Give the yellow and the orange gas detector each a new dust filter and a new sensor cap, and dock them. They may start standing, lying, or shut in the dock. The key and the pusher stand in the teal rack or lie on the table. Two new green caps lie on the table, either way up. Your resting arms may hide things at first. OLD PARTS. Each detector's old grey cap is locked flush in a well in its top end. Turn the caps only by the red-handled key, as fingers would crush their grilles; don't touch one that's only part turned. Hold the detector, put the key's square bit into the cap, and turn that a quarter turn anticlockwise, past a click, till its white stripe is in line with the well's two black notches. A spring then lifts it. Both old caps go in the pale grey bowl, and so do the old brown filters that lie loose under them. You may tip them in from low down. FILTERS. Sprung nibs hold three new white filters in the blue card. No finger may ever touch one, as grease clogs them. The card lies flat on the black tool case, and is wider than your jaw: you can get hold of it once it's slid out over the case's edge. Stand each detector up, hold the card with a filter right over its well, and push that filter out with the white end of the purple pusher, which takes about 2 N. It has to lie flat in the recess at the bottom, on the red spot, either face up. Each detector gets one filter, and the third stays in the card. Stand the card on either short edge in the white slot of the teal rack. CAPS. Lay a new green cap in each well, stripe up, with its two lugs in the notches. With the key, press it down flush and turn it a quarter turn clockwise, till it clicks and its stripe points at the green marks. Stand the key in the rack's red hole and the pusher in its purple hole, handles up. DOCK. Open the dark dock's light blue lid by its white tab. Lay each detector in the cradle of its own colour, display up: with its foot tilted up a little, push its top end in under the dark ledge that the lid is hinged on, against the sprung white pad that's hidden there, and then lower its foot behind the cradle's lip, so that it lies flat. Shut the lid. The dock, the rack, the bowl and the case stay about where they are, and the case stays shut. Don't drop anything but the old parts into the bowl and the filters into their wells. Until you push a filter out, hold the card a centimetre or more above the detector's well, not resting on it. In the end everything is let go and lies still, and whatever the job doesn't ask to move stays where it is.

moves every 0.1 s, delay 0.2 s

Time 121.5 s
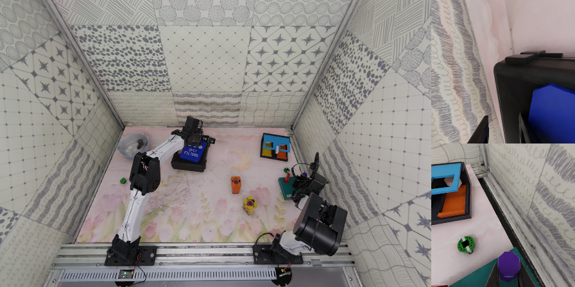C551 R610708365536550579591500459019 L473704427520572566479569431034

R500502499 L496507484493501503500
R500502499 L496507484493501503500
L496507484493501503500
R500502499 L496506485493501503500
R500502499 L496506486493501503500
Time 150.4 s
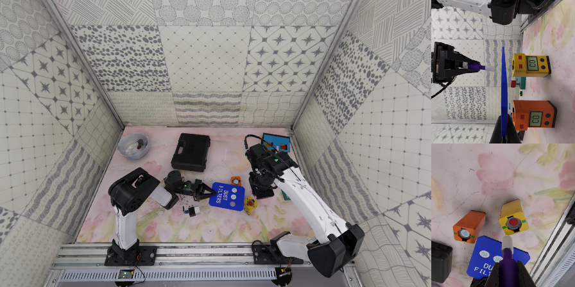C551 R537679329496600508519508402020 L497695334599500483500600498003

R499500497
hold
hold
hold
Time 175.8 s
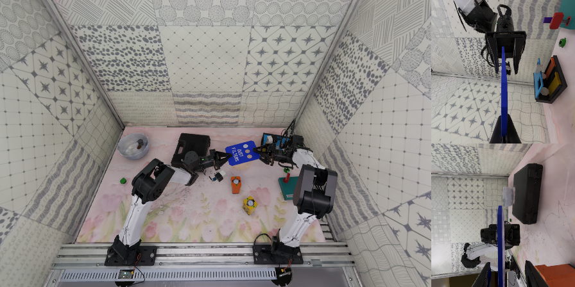C551 R541678381406518531518598499038 L516682377596482520518598502003

R500495501502502498500
R500495500502501498500
R500496499502501498484
R499496499502501498484
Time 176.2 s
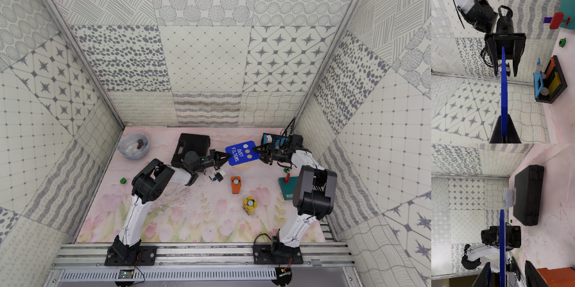C551 R541678382407517531518598499038 L516682377596482520518598502003

R499497499502501498491
R499498499
hold
hold
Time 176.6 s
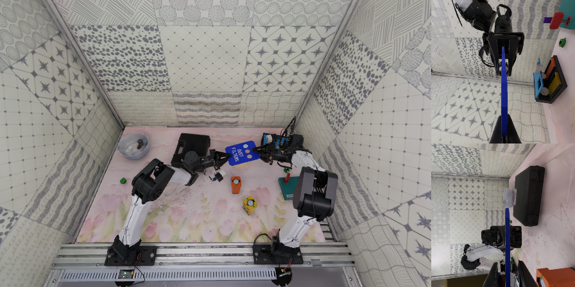C551 R540677382407518532519598501023 L516682377596482520518598502003

R500502500500500500490
R500501500500500500490
R500501500500500500494
hold
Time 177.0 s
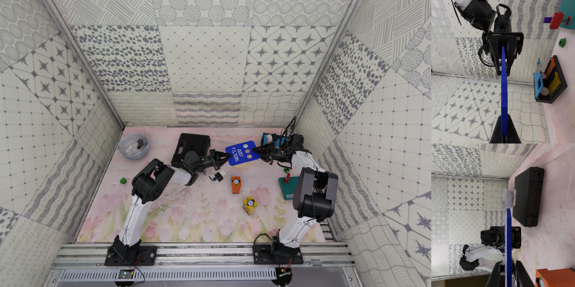C551 R540677382407518533520598501016 L516682377596482520518598502003

hold
hold
R500500500500500500495
R500500500500500500495
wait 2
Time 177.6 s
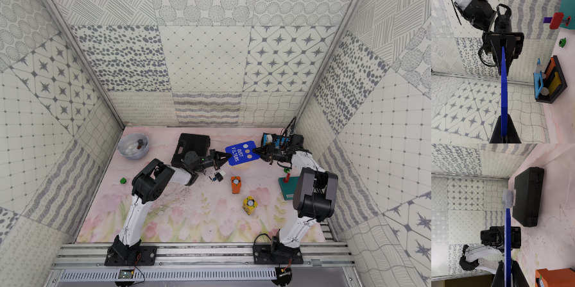C551 R540677382407518533520598501008 L516682377596482520518598502003

hold
hold
R500500500500500500493
R500500500500500500493
hold
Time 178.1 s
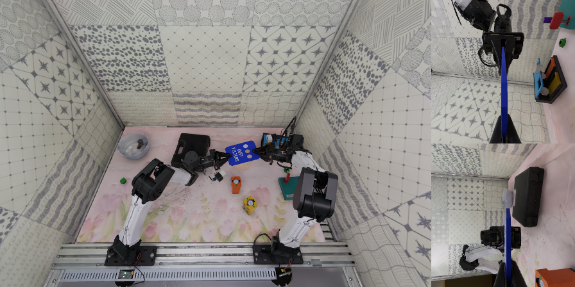C551 R540677382407518533520598501005 L516682377596482520518598502003

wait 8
L500499500500500500514
L500499500500500500505
hold
hold
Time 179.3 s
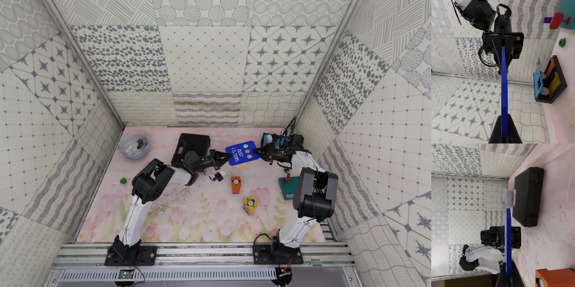C551 R540677382407518533520598501004 L516682377596482520518598502008

hold
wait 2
L500499500500500500507
L500499500500500500507
L500499500500500500505
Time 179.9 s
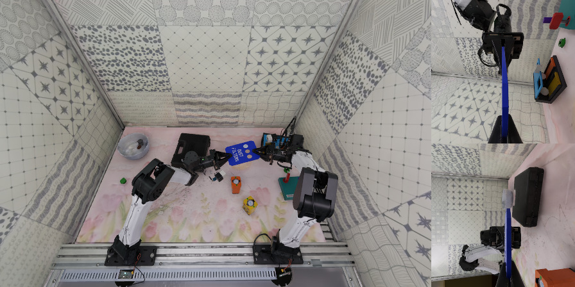C551 R540677382407518533520598501004 L516682377596482520518598502006

hold
hold
hold
L500499500500500500512
L500499500500500500512
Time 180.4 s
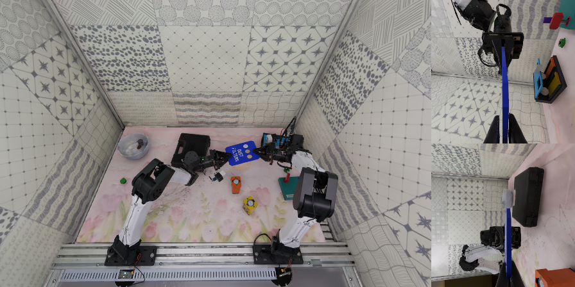C551 R540677382407518533520598501004 L516682377596482520518598502012

L500499500500500500507
hold
hold
hold
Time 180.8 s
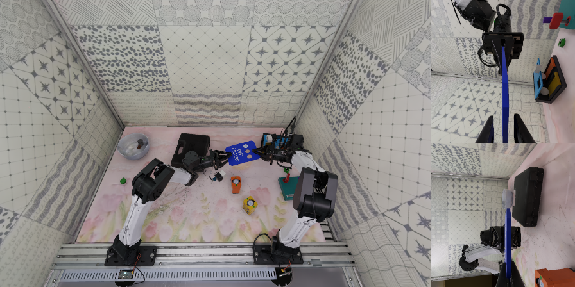C551 R540677382407518533520598501004 L516682377596482520518598502023

L500499500500500500511
L500500500500500500511
L500500500500500500506
hold
hold
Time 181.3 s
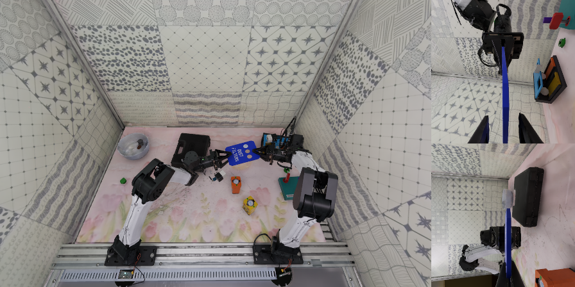C551 R540677382407518533520598501003 L516682377596482520518598502034

hold
L492501499
L484503497
R505494497497503497497 L472505494
R510488494495506494497 L462503491500500500500
R518484489492512489497 L457490492497497501500
R524479487492516485497 L457478492494495503500
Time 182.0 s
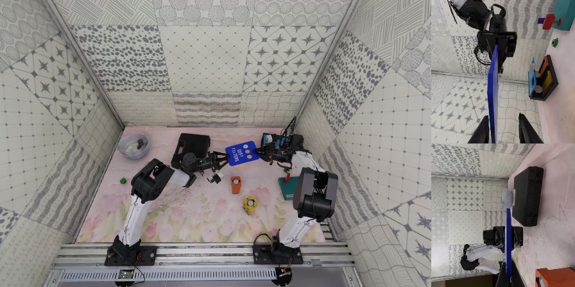C551 R540677381408519533520598499003 L512687377597485521516599499034

R530483487490519483497 L458478492490493504500
R531491486486520483497 L459487493487492506500
R531500487483521483497 L459506495483491509505
R532502487482522483497 L459519497480489511505
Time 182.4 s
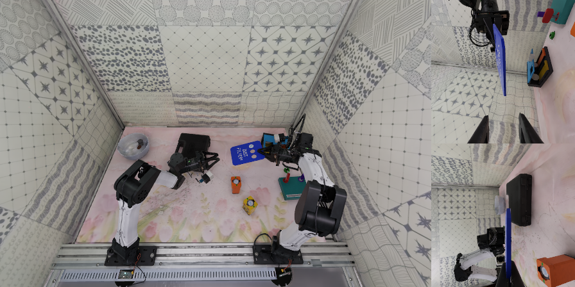C551 R546670377416532543532594492003 L498681375595489529513599495034

R533500486483522482497 L458522499479488511500
R534497486484522482497 L458521499480488511500
R535496485485522481497 L457521498481488511500
R536497484484523482497 L457522497481488511500
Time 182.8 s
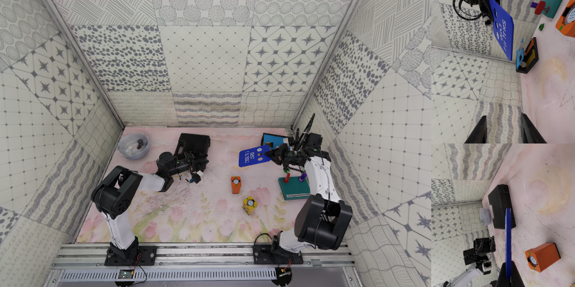C551 R554670372431551551543586472003 L485682373592503539506598480038

R536497483484523482497 L457524495481489511505
R537497483484524482497 L457525494480489512505
R538496482484524481497 L457526493480489512500
R538496481485524481497 L457526491479489512500
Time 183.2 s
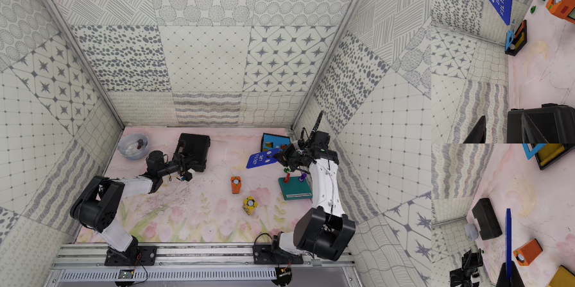C551 R562668367451568555550573454003 L471684374585518550501594465041

R538495480485524481497 L457528490479490511500
R537495479485524481497 L457529489478490511500
R538494479485524480497 L457527489479490511500
R537493479486524480497 L458522489480490511500
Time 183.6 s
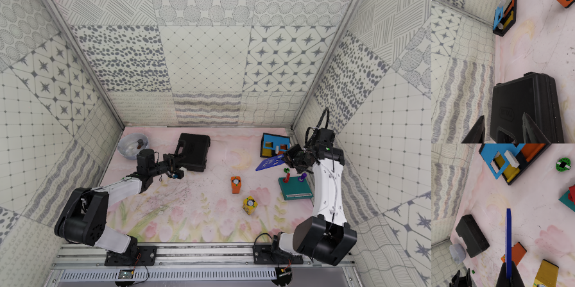C551 R571666362475582552550557435003 L458688373576535555498586449042

R537493478486524480497 L459516491481490511506
R538494478486524480497 L459513492482490510506
R539496477485525480497 L458514491482491510505
R539498478485525479497 L458516489481491510500
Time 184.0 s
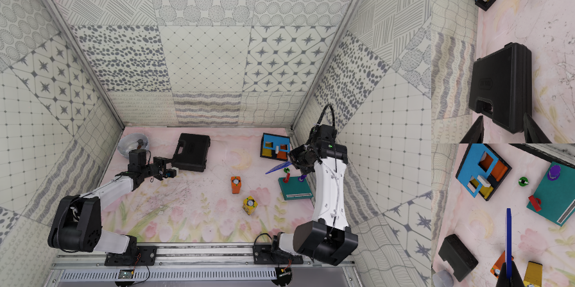C551 R579664357498590544545540420003 L444694371564553556497574433046

R539504478484525479497 L458515488481491510500
R539507478485524479497 L459516488481491510500
R539515478486524479497 L459518488480491510500
R538521479486523479497 L459521487479491510500
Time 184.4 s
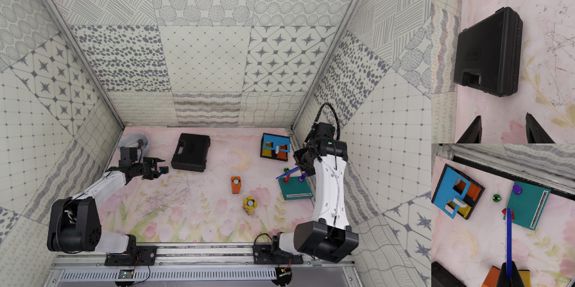C551 R587664351520593531534523409003 L431696371552567553499563422049

R533532482487520482497 L459522487479491509505
R530535487491517483497 L459521486479490509505
R526537493494514485497 L459520486479490509500
R523536497497512486497 L459519486479490509500
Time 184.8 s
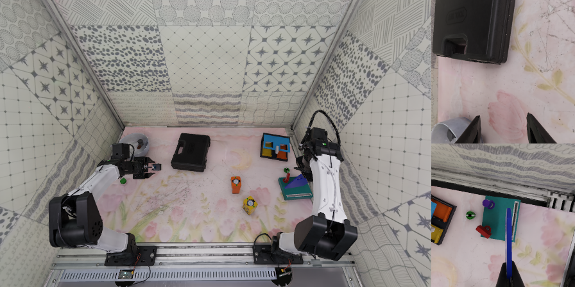C551 R594672344537592513520505402003 L417700369539580546504549413053

R519520502500509488497 L459518486479490509500
R516507504502507490497 L459518486479490509500
R513497505502505491497 L459518485479490509505
R511497502501504492497 L459518485479490509505
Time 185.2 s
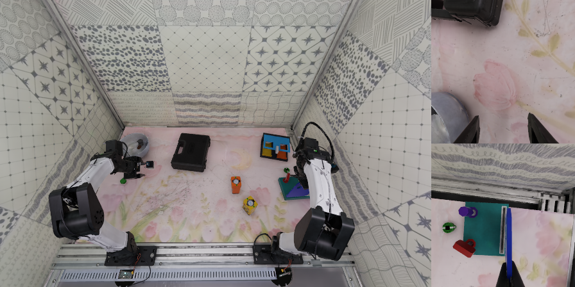C551 R598684342543590504513499401003 L404703368526590536511534407054

R510498500499504493497 L459519484479490508500
R510499499499504494497 L459518484479490508500
R508499498499503495497 L473515485483493505500
R506500499499502496497 L477515485485494504500
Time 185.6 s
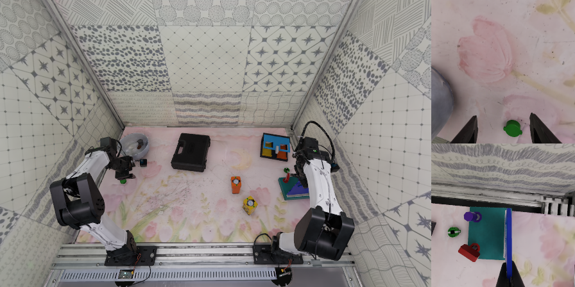C551 R599683343546589506511501401003 L390707367513597523519520404058

R504501499 L481516485486494504500
R502501499 L479517488486493503500
L485514489489494502500
L488513490490495501500
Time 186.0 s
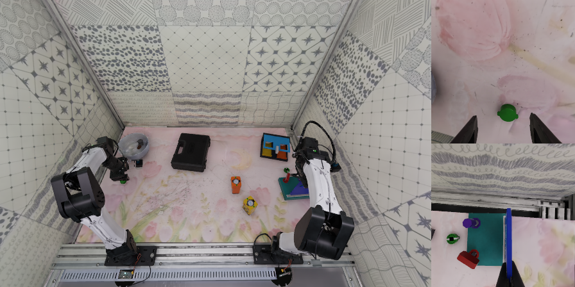C551 R601683343550587504509500400003 L382710365505599512524510403058

L491512490491496501500
L491513491491496500500
L492514491492496500500
L493512491492496500500
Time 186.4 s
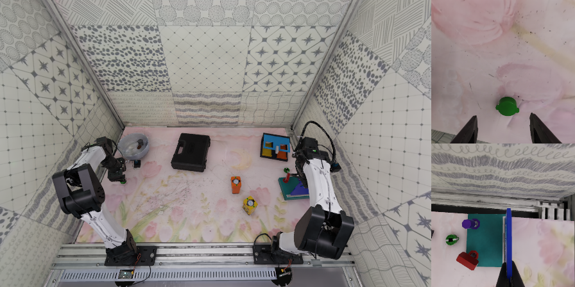C551 R601683343550586504509500400003 L378713365501600507527506404058

L494511492493496500500
L494511492493496500500
L494511492493496499500
L496510492494497499500
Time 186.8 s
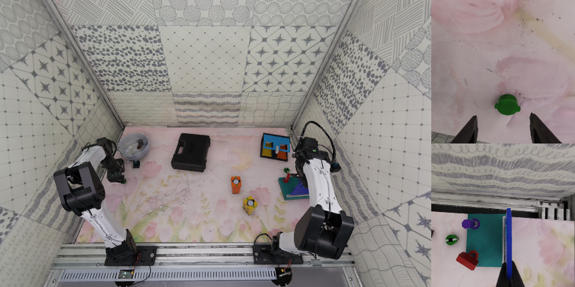C551 R601683343550586504509500400003 L375715365499600503529503404058

L498508493494497498500
L501506493495498498500
L502506493495498497500
L502506492495498497500
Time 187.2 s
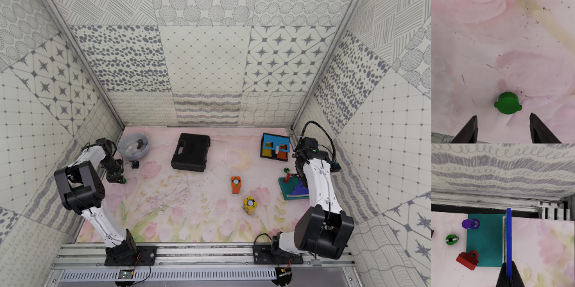C551 R601683343550586504509500400003 L373716364498600501530502405058

L502506492495498497500
L502506493496498498500
L502503495498499498500
L502501498
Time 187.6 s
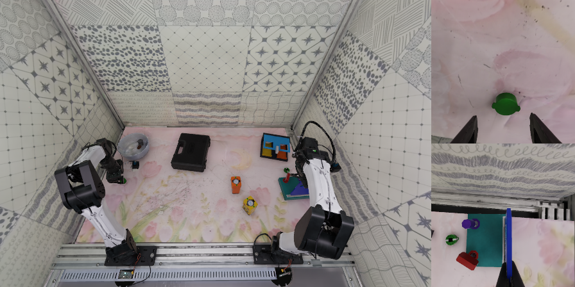C551 R601683343550586504509500400003 L373717363499600499532499405058

L501501499
hold
hold
hold
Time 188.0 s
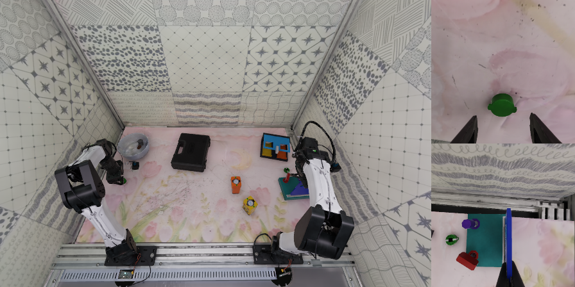C551 R601683343550586504509500400003 L373717363499600497532498405058

hold
hold
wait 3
R499503501 L500504500500507500500
R498507501500500501497 L499508501500514501500
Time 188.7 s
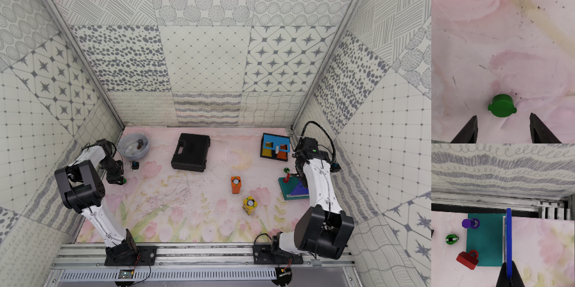C551 R601683343550587504509500400003 L374717363500600498532498405058

R498508501 L498512501500518501494
R499507503 L498515501500519501494
R500503505 L498515501500515501500
R500501506 L498513501500510501500
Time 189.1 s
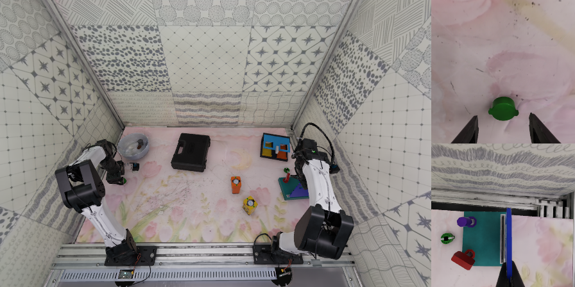C551 R600685342549587502509498400003 L374719363500600498523498403055

R500499505 L498509501500506501500
R500499505 L498506500500504501500
R500499505 L498504500
R500499505 L499503499
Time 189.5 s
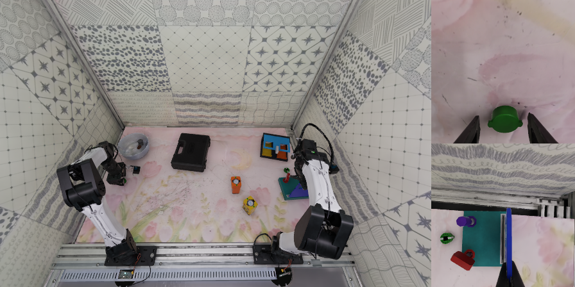C551 R600686342549587503509498400003 L373722363500600498515498401053

R500500504 L499503499
R501501503 L500502498
R501502502 L500502498
R500504501 L500502498
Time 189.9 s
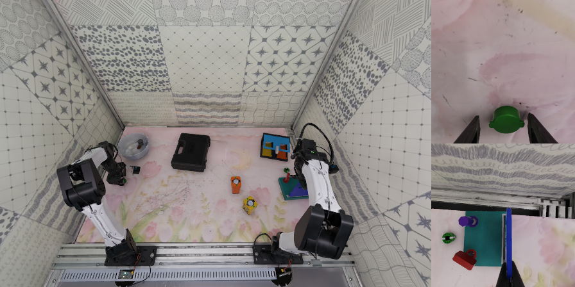C551 R600686343549587504509499400003 L373722363500600498513498401053

R500505500
R500506499
R500507499
R500509500
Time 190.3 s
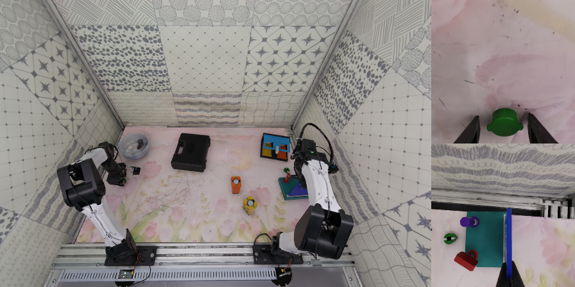C551 R600686343549587504509500400003 L373723363500600498512498401053

R500510500
R500509499
R500506500
R500503500
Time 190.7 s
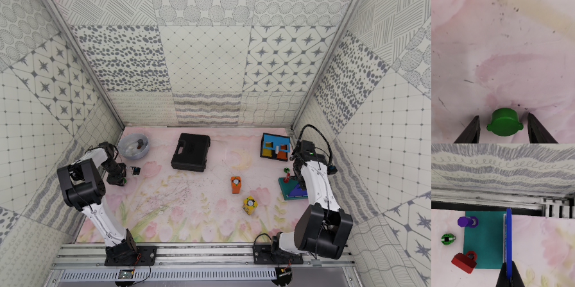C551 R600689343549587504509500400003 L373723363500600498512498401053

hold
hold
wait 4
R500504499 L500499500500499500474
R500507499 L500500500500500500474
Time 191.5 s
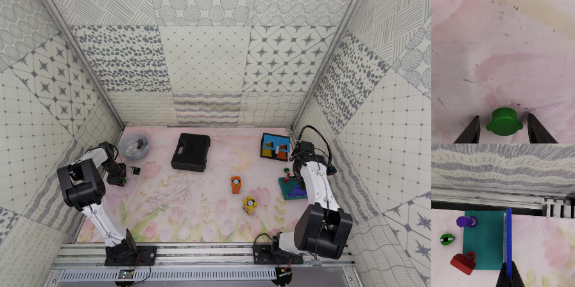C551 R600689343549587504509500400003 L373723363499600498512498401053

R500506500499500500514 L500499500500499500485
R500503500 L500499500500499500492
L500499500500500500492
R501499500500500500491 L500499500500500500492
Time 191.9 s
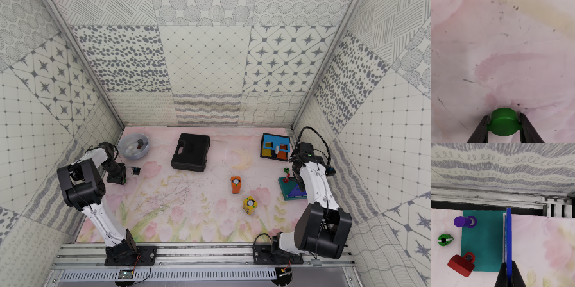C551 R600691343549587504509500400010 L373723363499600498512498401035

R500499500500500500491
hold
hold
hold
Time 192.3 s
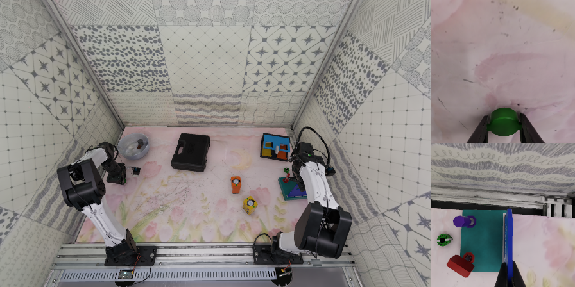C551 R600691343549587504509499400005 L373723363499600498512498401035

hold
R501499500500500500506
R501499500500500500506
hold
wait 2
